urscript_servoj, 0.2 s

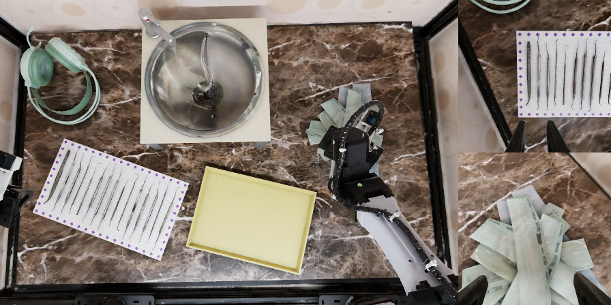R joints 12 102 55 -6 27 29, 428 -294 70, 61 -34 -72, -46 -89 3, 88. L joints 39 96 79 -64 17 58, 292 481 151, 30 -12 -95, -35 -94 1, 20. Camera 282 2 885, 13 1 -99, -1 -100 -2
servoj([0.2090, 1.7859, 0.9648, -0.1060, 0.4729, 0.5096]) # right
rq_move(16) # right
servoj([0.6855, 1.6739, 1.3802, -1.1104, 0.2880, 1.0096]) # left
rq_move(200) # left

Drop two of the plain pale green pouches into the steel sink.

servoj([0.2337, 1.8487, 0.9753, -0.0513, 0.5645, 0.6066]) # right
rq_move(20) # right
rq_move(199) # left
